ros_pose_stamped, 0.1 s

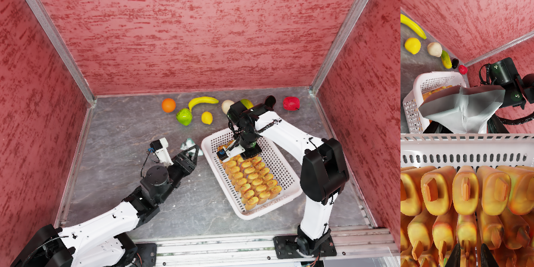R 316 -131 99, 1 1 -100, 93 38 2, 18. L 276 63 223, 82 -57 -8, -21 -44 87, 41. Camera -107 44 890, 56 -1 -83, -5 -100 -2
right_pose: {position: {x: 0.3165, y: -0.1305, z: 0.0988}, orientation: {x: 0.559, y: 0.829, z: 0.008, w: 0.001}}
right_gripper: {position: 0.0182}
left_pose: {position: {x: 0.2762, y: 0.0630, z: 0.2234}, orientation: {x: 0.716, y: 0.171, z: 0.453, w: 0.503}}
left_gripper: {position: 0.0408}

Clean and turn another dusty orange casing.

right_pose: {position: {x: 0.3147, y: -0.1351, z: 0.0939}, orientation: {x: 0.559, y: 0.829, z: 0.003, w: -0.002}}
right_gripper: {position: 0.0187}
left_pose: {position: {x: 0.2762, y: 0.0628, z: 0.2235}, orientation: {x: 0.716, y: 0.170, z: 0.453, w: 0.503}}
left_gripper: {position: 0.0300}
